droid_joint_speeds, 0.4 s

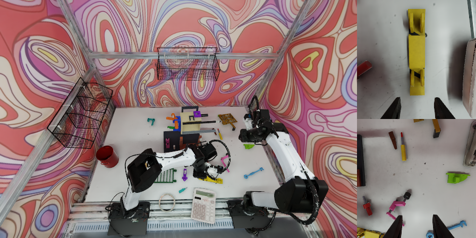R joints -3 78 72 -59 -4 -3, 311 -313 198, 41 5 -91, 0 -100 -5, 36. L joints -63 113 82 -46 11 38, 159 -83 64, -9 -28 -95, -98 21 2, 39. Camera -123 65 890, 64 -2 -77, -2 -100 1

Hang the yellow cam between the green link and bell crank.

[-0.01, 0.01, 0.01, 0.00, -0.02, -0.02, 0.60, -0.04, 0.03, 0.03, 0.00, -0.04, -0.01, 0.56]
